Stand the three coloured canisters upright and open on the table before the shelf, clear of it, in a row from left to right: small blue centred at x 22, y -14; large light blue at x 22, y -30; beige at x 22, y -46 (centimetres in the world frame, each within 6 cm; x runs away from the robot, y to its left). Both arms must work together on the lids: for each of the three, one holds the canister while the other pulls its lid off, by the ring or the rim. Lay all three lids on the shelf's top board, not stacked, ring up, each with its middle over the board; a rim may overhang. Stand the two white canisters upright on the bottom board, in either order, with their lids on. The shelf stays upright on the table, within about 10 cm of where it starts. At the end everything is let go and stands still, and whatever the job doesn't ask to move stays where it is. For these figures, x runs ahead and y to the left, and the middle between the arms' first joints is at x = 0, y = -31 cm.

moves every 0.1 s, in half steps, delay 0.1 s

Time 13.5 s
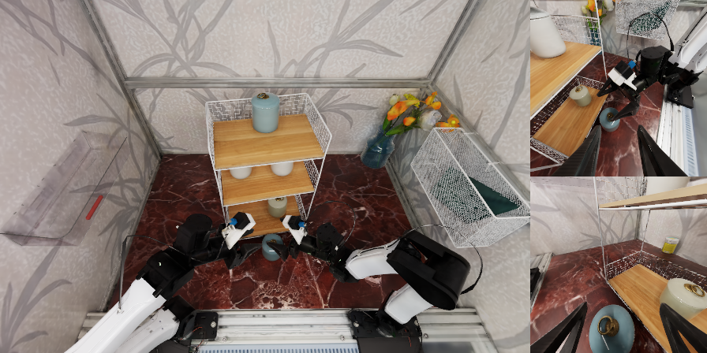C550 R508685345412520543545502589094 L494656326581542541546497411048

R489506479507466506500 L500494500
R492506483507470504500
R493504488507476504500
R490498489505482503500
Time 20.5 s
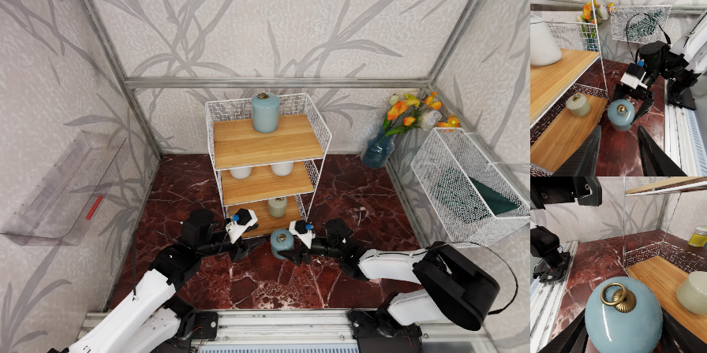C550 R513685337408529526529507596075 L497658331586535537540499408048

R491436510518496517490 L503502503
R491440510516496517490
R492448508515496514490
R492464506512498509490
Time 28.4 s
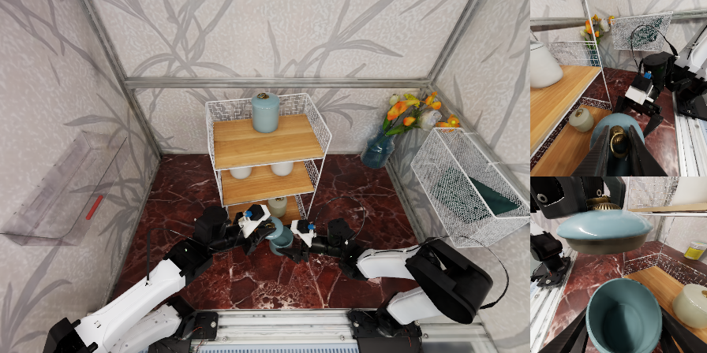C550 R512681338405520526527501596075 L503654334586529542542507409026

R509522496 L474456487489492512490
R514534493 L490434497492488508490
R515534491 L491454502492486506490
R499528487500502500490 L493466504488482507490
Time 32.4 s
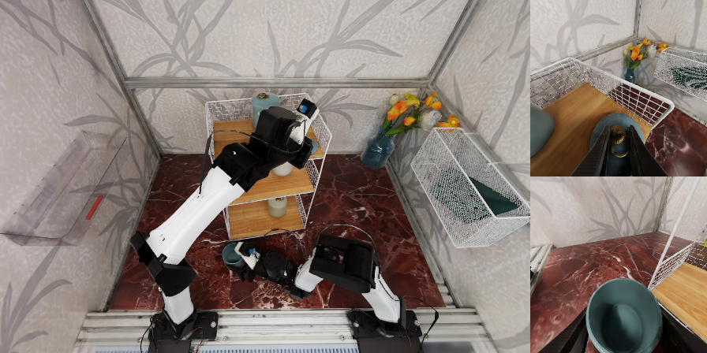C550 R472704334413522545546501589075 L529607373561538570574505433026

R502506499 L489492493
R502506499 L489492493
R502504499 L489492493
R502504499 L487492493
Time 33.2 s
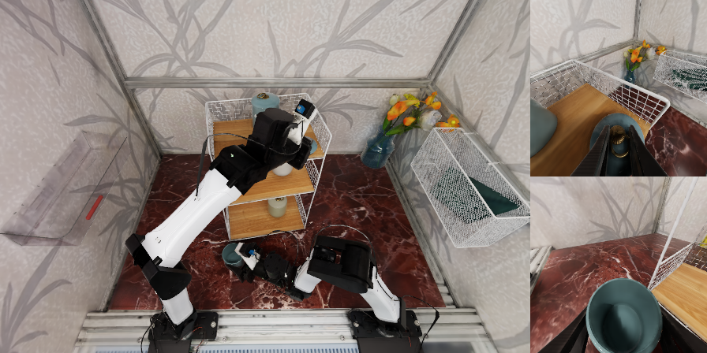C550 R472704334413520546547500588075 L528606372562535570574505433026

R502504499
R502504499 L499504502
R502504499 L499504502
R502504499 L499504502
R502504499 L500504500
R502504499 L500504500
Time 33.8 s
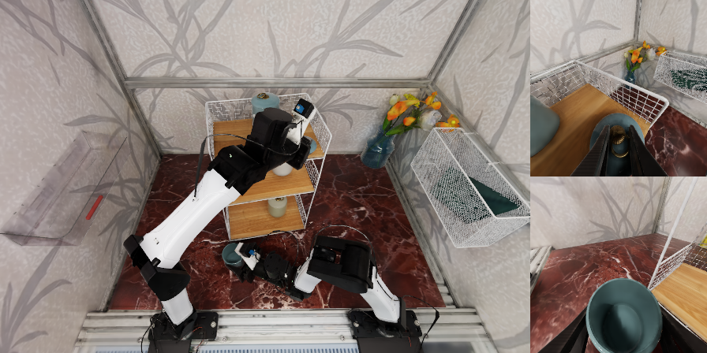C550 R472704334413520546547500588075 L528606372561535571574505433026

R502504499 L502504501
R502504501 L502504501
L502504501
R502504501501500498520 L500504500498500499540
R500504500501500498520 L500504500498500499540
R502504501501500498515 L502504501498500499540
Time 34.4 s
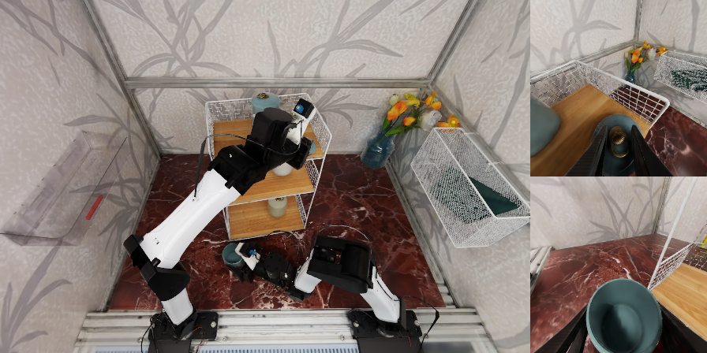C550 R472703334413518546547501588094 L528606372561535571574505433063

R502510499 L502504501498500499529
R502512499 L502504501498500499524
R502512499 L502504501498500499510
R502512499
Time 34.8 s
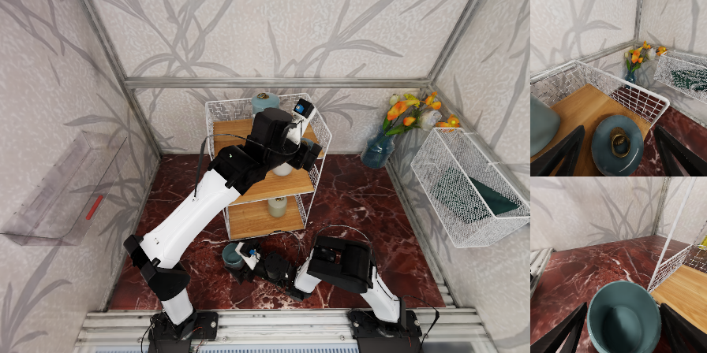C550 R472703334413518546547501588094 L528606372561535571574505433091

R502510499
R502510499
R517486490
R531460483
R545430479
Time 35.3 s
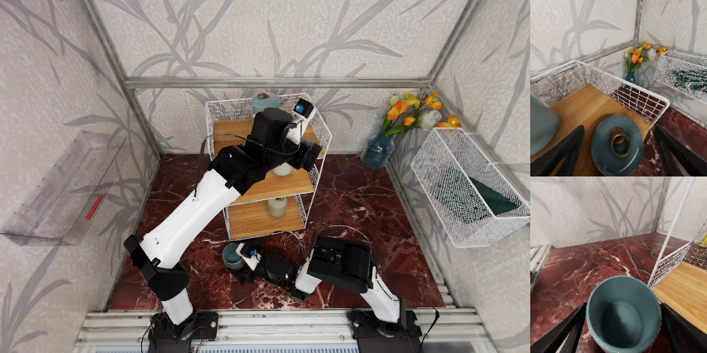C550 R475706332414524546547500588094 L528606372561535571575505434091

R544394483502498509500
R543386484503498511500
R532422490502498507500
R543444495499496502500
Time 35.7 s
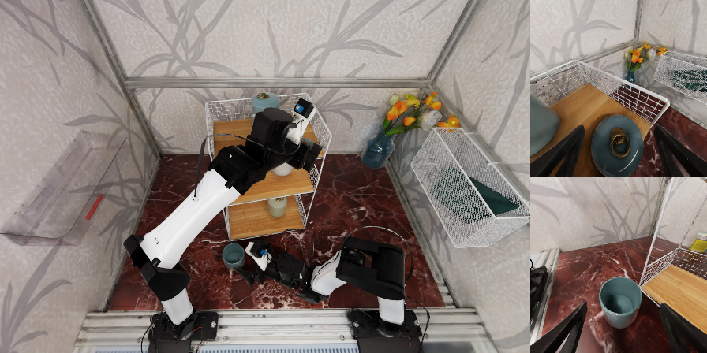C550 R483690329413520546547500588094 L528606372561535571575505434091

R556458498499492498500
R573450496499490498500
R553446502501492502500
R550448497501488504500
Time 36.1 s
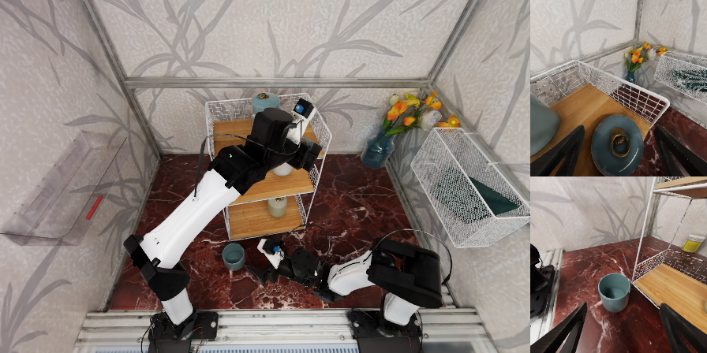C550 R493684329413521545547500588094 L528606372561535571575505434091

R555458494500486500500
R553468495500488500500
R549460494501488502500
R548464490500484500500
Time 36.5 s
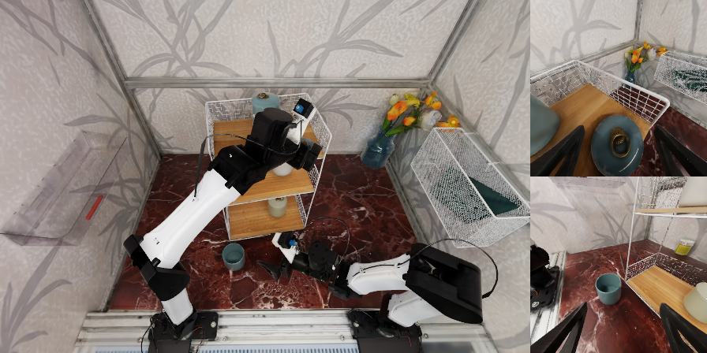C550 R501679330412520543544501590094 L528606372561535571575505434091

R558466490499486498500 L494478492
R560458491500484500500 L486454484
R551468486498484499500 L466450462
R548482484497484495500 L447458443
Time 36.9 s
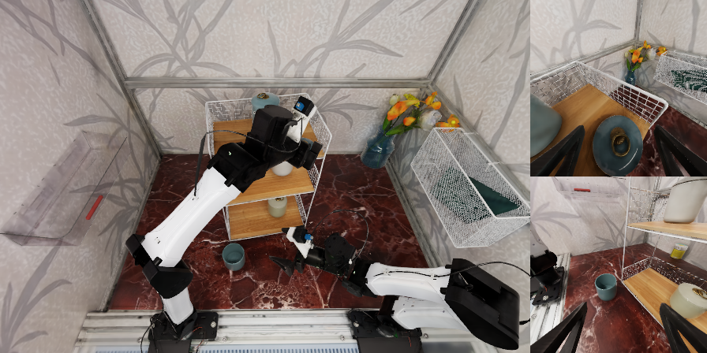C550 R511672331411518541542500591094 L527601371561535571575505434091

R542490482495484495500 L432478427
R527494482497486495500 L445478440
R527492484497486497500 L449476435
R531488483499486498500 L451490434505496497500
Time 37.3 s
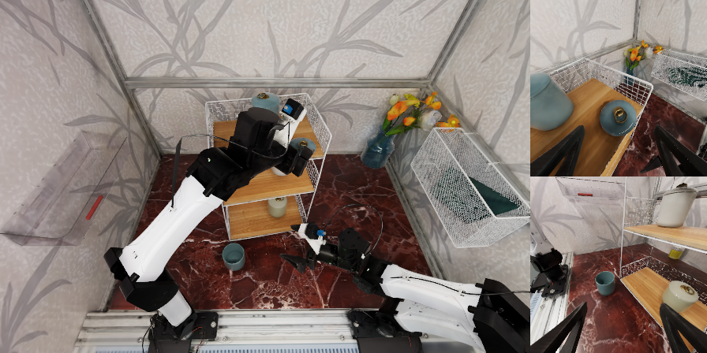C550 R517670330410521537538501592094 L519600362561536570574504433091

R540478488500488500500 L448504422
R541470486499488502500 L461510426506492493500
R539474483498486499500 L476514434509486490500
R539476483498486499500 L490528444509484488500
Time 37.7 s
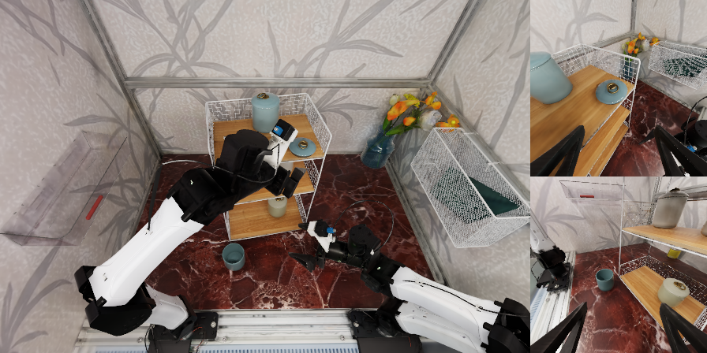C550 R524668331409521537538501593094 L514607348560540569574506433091

R525476484500486500500 L493510471509484488500
R519468484501486502500 L498512485510480486500
R519462484503486503500 L504512485513478483500
R527456491505488503500 L507532473512478485500
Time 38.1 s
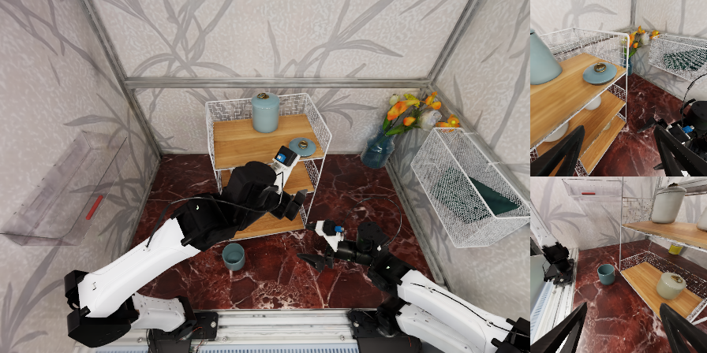C550 R529668330409524534535503593094 L516617342557539573577507436091

R520458489505488503500 L503512482510482484500
R516462486505488503500 L495510495511480482500
R514464485503488503500 L494514498512476478500
R521462489505488505500 L496538493511476480500
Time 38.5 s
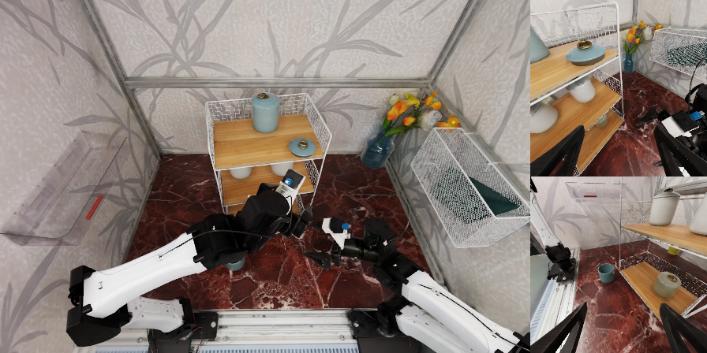C550 R533666330409524532534503594094 L518627339553537577580507441091

R515460489507490506500 L498520493508482484500
R512462487507488506500 L493518504509478482500
R512462485505488503500 L489518510511476480500
R518458488507490504500 L490544508511476482500
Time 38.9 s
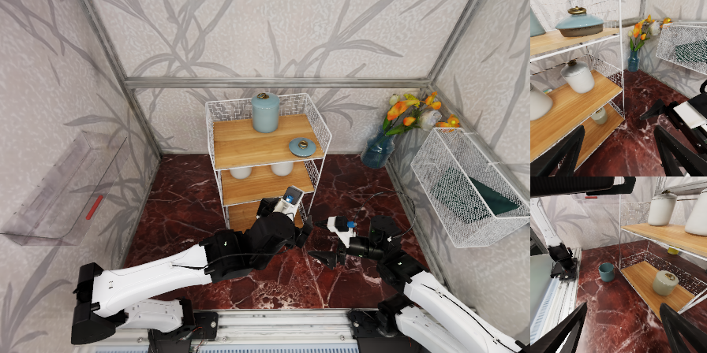C550 R535664331408524531533504594094 L519638337548534581585507447091

R511460488507490504500 L490526506508480486500
R510464484507490504500 L489522512509480482500
R512466485505490505500 L490526516511478482500
R518464488505490505500 L487556517510476486500
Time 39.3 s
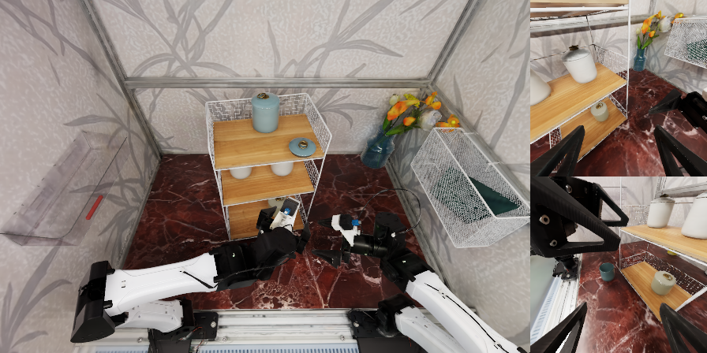C550 R538663331408524530532504595094 L518648338542531585589506454091

R512464487507490504500 L490538514507482487500
R512462485507490504500 L490532516508480486500
R514462485505488503500 L489530520510480484500
R522462487505490503500 L486552523510476486500
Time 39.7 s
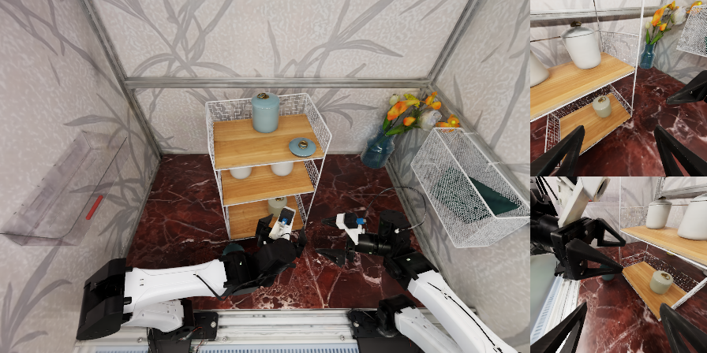C550 R541661331408524530531503595094 L516658339536529589592505461091

R514464485505490505500 L487538519507480489500
R507470481505488505500 L486534521507480487500
R503474480505490505500 L486532523510478484500
R504472485505492503500 L483554526510476486500
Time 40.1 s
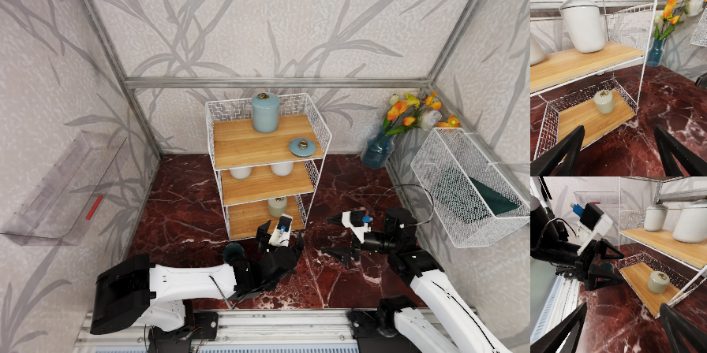C550 R543659331407523528530503595094 L515669341530527591594505467091

R504470486505492503500 L484540523509480490500
R501470488505492503500 L483534525510480486500
R499472487507492506500 L485532527511478482500
R499476489505494505500 L481554532510476486500
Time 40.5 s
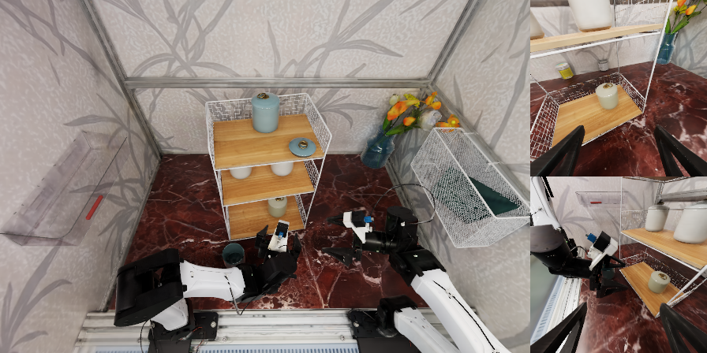C550 R543659330407524528529502596094 L514680344523525594597505475091

R501476490505494505500 L483538525509480490500
R500478492505496503500 L485530533509480488500
R500482494 L489522541510482484500
R499490496 L488534545509482488500
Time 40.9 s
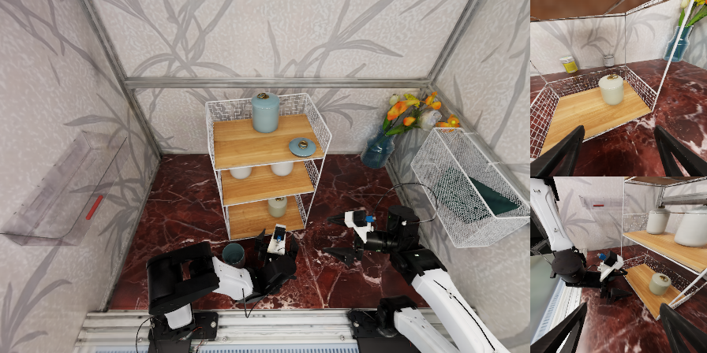C550 R543657330406522526527502596094 L512691348516524596598505482091

R499496498 L490530539509484490500
L499508537509488490500
L503490538509492490500
L506482539508494492500
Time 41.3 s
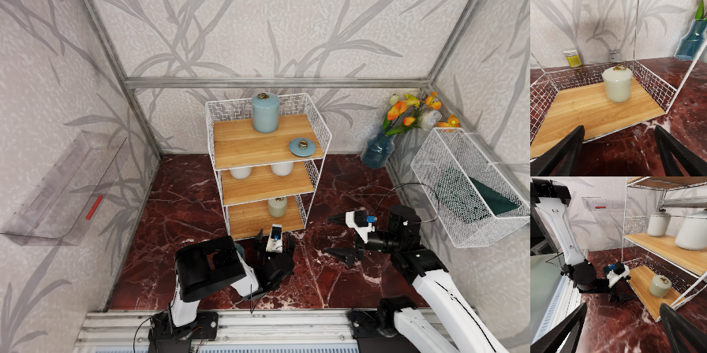C550 R543656329406521526526501596094 L510698353511523597599503488091

L509484536506496493500
L511490528
L512494526
L512496524
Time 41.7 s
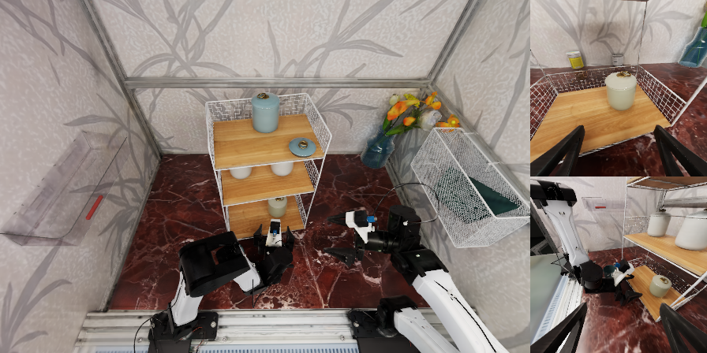C550 R543656329406521526526501596094 L510697357509521597600501490092

L512498524
L511496521
L510494517
L510492511
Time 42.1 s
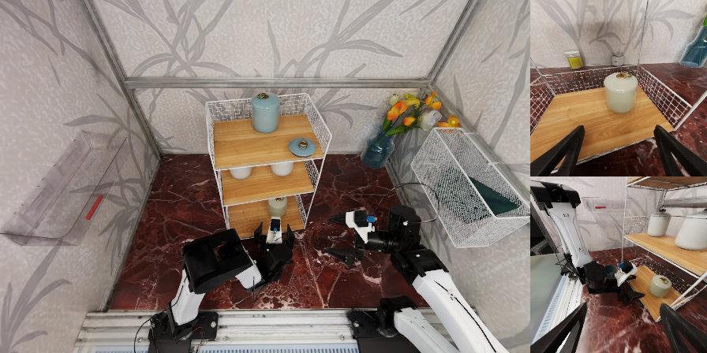C550 R543656329406521526526501596094 L510698360509521597600501490092

L510492509
L508492508
L508492508
L507494506
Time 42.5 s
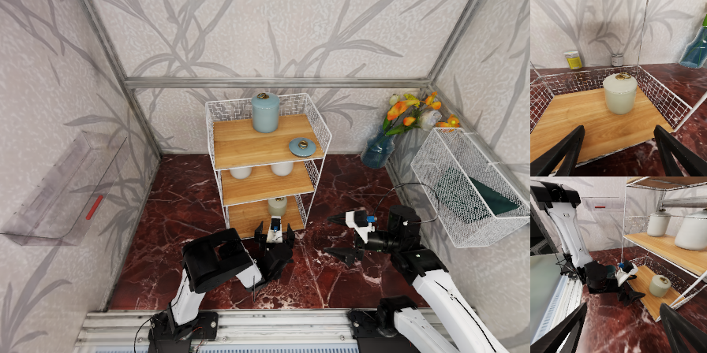C550 R543656329406521526527501596094 L511697360510520597599501490092

L503496505
L499500502
hold
hold
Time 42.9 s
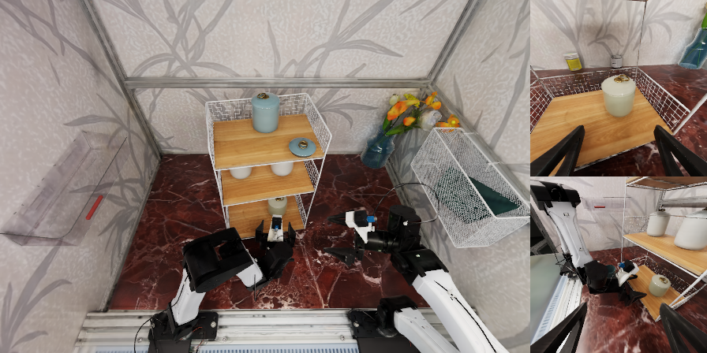C550 R543656329406522526527501596094 L511697361510520598599501490092

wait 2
L502506525
L503510550
L506512574
L510510573
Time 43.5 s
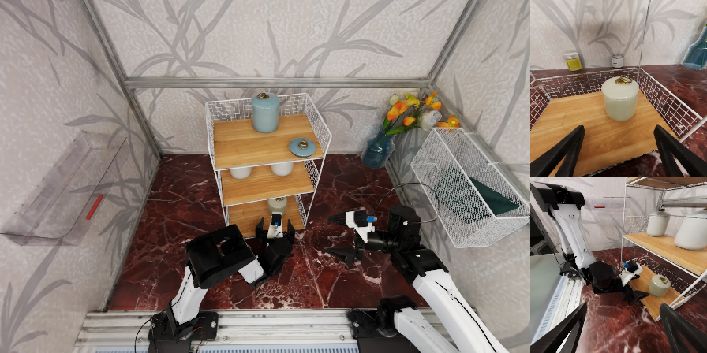C550 R543656329406522526527501596094 L511699368508520598600501492092

L515508562
L518506548500506500500
L515504529499506502500
L512502524
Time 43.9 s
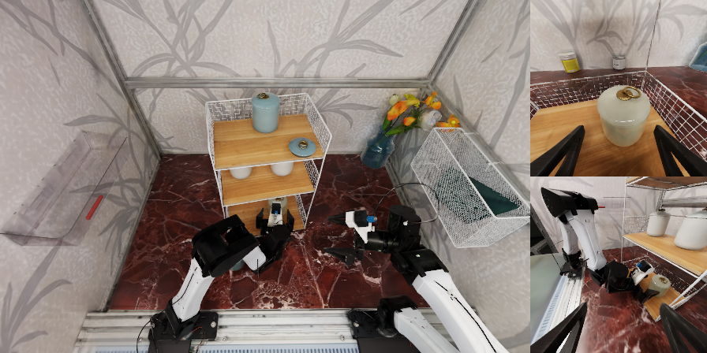C550 R543656329406522526527501596094 L512700377508520598600501492092

L509504521
L507506522
L505508522
L506508518
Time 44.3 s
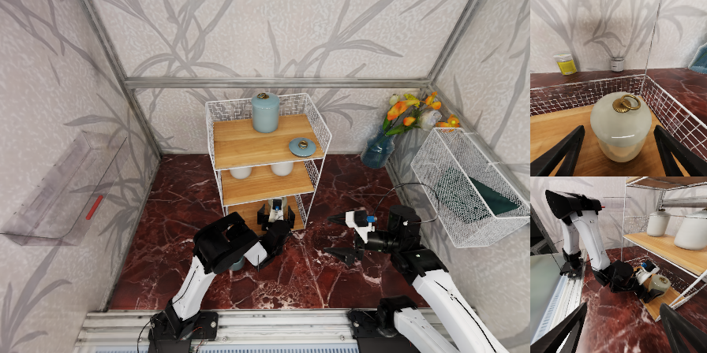C550 R543656329406522526527501596094 L513700381509519598600500491092

L506508516
L504508516
L503510513
L502510509
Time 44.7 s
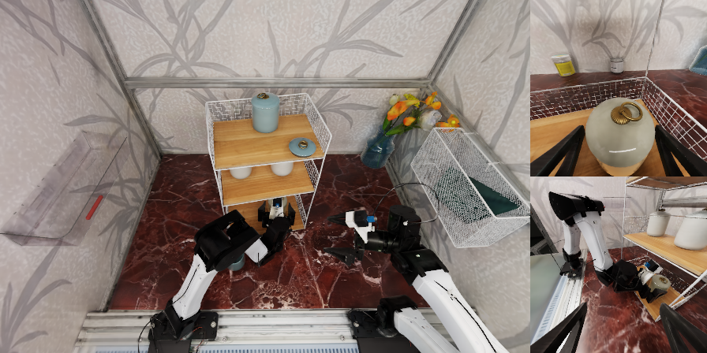C550 R543656329406522526527501596094 L513700384509519598600500490092

L503510503
L502510501
L502508499
L502508499
L500508500
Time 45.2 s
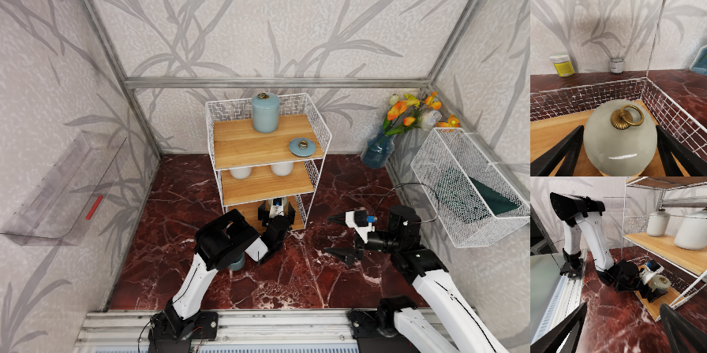C550 R543656329406522526527501596094 L513700384510519598600500490092

L501508498
L500506500
hold
hold
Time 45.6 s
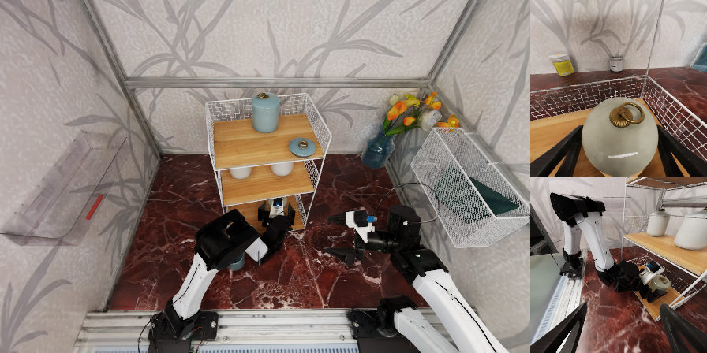C550 R543656329406522526527501596094 L514701384510521597599502490092

hold
hold
R500500500500500500460 L500498500501500498470
R500500500499500502460 L500498500501500498470
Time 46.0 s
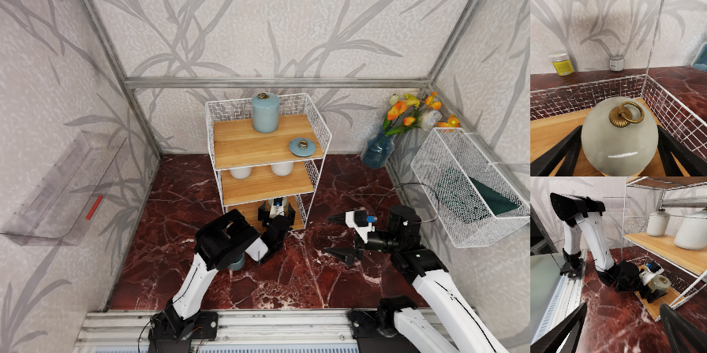C550 R543656329406522526527501596075 L514701384510521597599502490078

R500500500499500502473 L500498500501500498484
R500502500500500500493 L500498500501500498488
R501504498 L500498500501500498488
R501504498 L500498500502500499488
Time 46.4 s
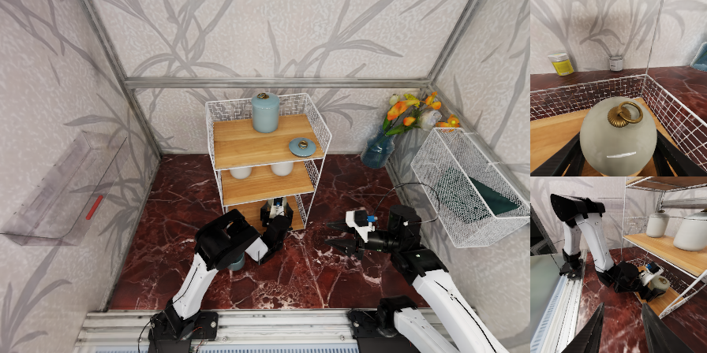C550 R543656330406521526527501596048 L514701384510521597599502490075

R501504498
R499504498
R496506499 L498476485
R494506500 L497452472
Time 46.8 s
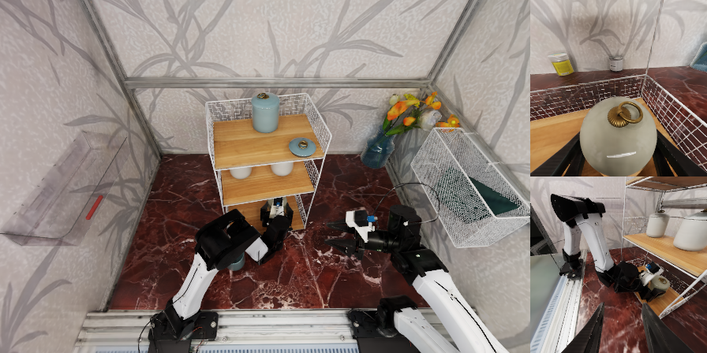C550 R543656330406521526527501596048 L514701384510521597599501490075

R491506502 L492452442
R491506504 L488452420
R490508506 L491450409505498495490
R494510507 L494452436506494491490
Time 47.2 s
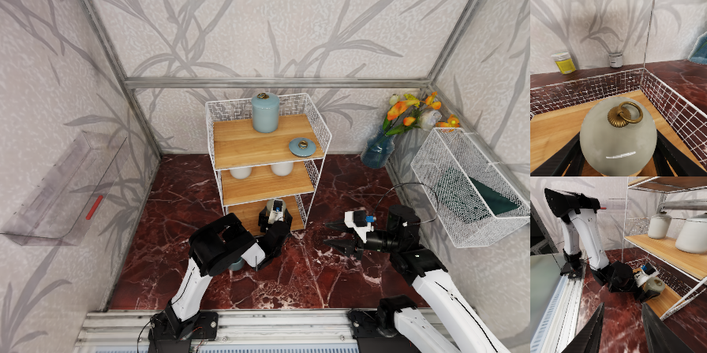C550 R542655329406521526526500597048 L513701373512525596599507486075

R495510505 L487448441507492487490
R495512505 L484450436510492486490
R493514504 L476452419509492488490
R495514505 L486452436510492486490
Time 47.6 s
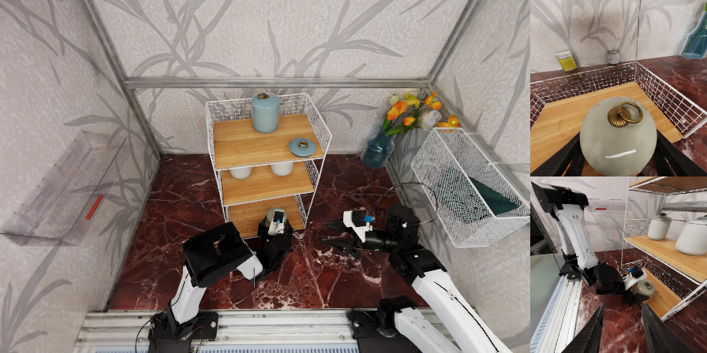C550 R541655329406520526526499597048 L512700362513525596598508484075

R494514507 L489444439508500484490
R494514509 L486440436508506484490
R492514506 L483444431508510486490
R490516508 L492442442508522486490
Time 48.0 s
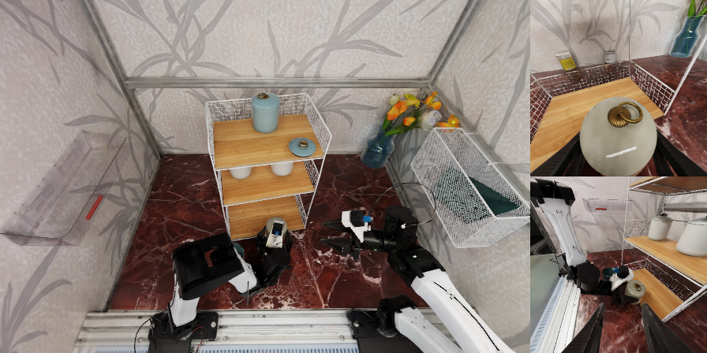C550 R540655330406520526526499597048 L511696351520524595597507478075

R490516508 L502440459506532485490
R487516509 L507436473506542485490
R489516512 L517432482506548485490
R487514511 L525432484506554485490
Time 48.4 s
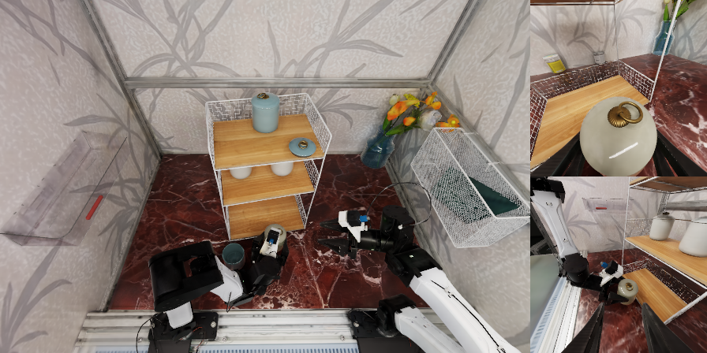C550 R538656330405520525526499597048 L509693345536526589592505461075

R487514511 L530434481506558485490
R485514511 L531436475507560487490
R487514511 L530440471507562489490
R487514511 L531444467506564491490
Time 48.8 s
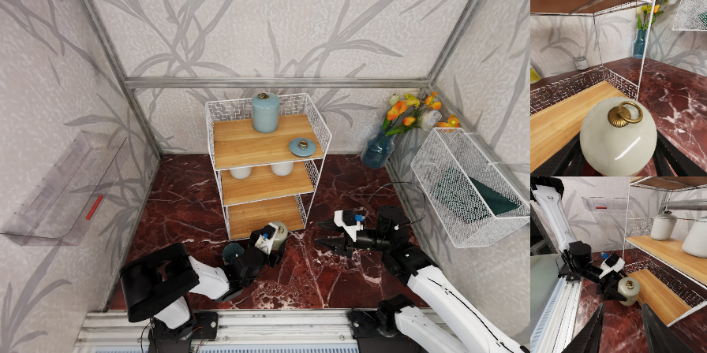C550 R536656331405521525525499597048 L511688345558525577580502440075

R487514511 L529446466506564491490
R491512510 L527454468506550491490
R493512511 L526454465506548491490
R494510509 L525452467506544491490
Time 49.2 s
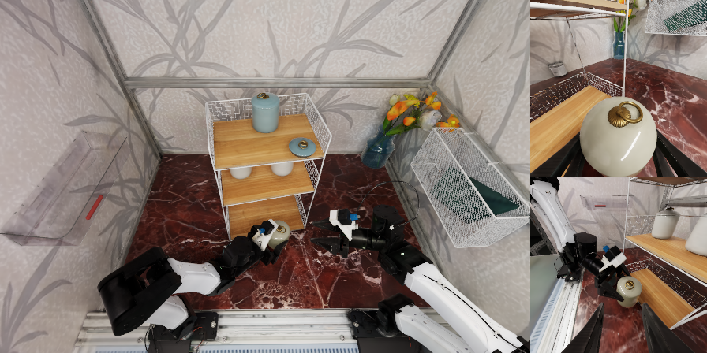C550 R534657332406521525526500597048 L513686342574527562564500423075

R490512508 L522444473509542488490
R492512506 L519438482512532487490
R492512506 L523432483514534485490
R492514508 L525426484515536483490
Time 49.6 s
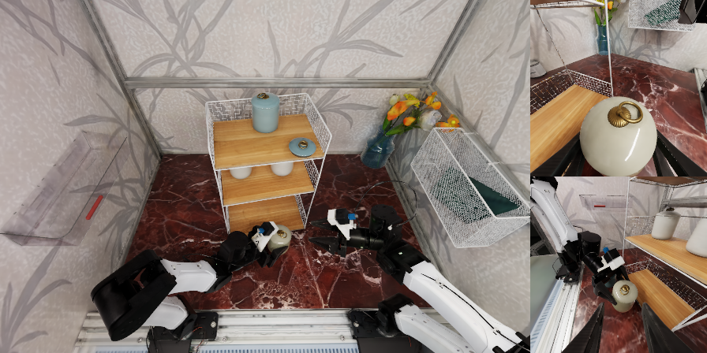C550 R533657332406521525526500597048 L513687340582530549552497415075

R490514506 L524424488515534483490
R494514507 L521428489517526484490
R498512506 L520434489516518486490
R498510506 L517438492516512486490
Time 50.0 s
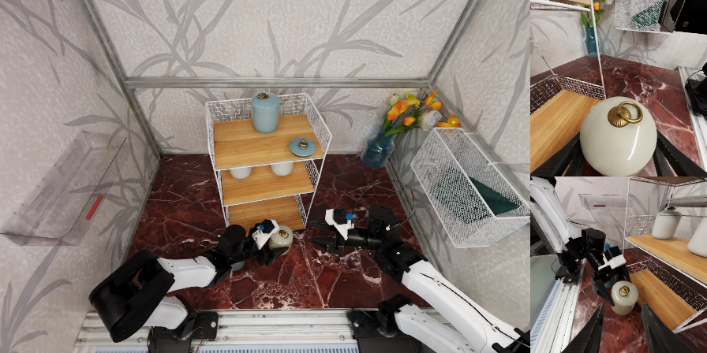C550 R532658332406521525526500597048 L515685339587529539542495410075

R499512504 L513438497516508486490
R499512504 L513436499517506484490
R499510502 L512442501516504486490
R499504502 L508460502511502488490
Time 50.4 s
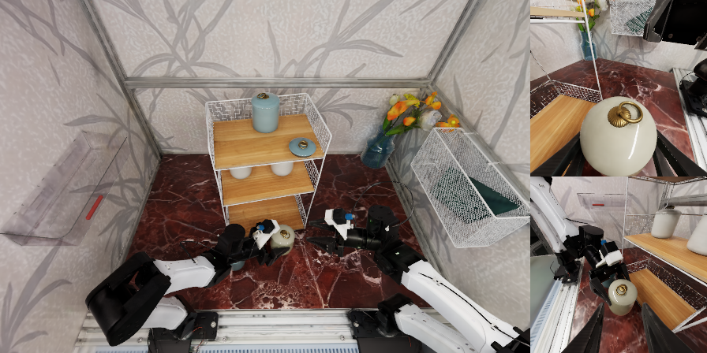C550 R532659333406522526527501596048 L516680338589525538540497408075

L505478503508502494490
L501490502
L502494501
hold
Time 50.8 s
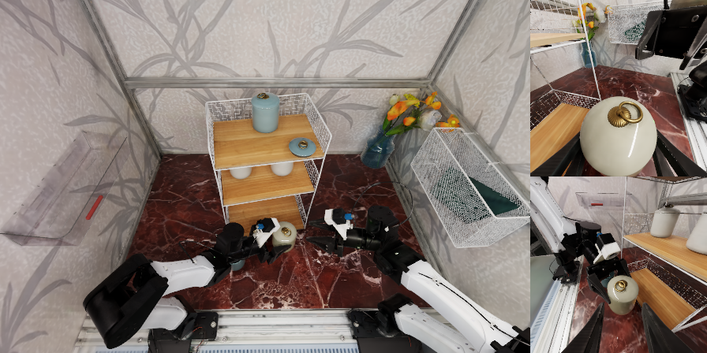C550 R532659333406522527528501596048 L516677338590521537538499408075

hold
hold
hold
R480506507502498501500
R458512512506498500500
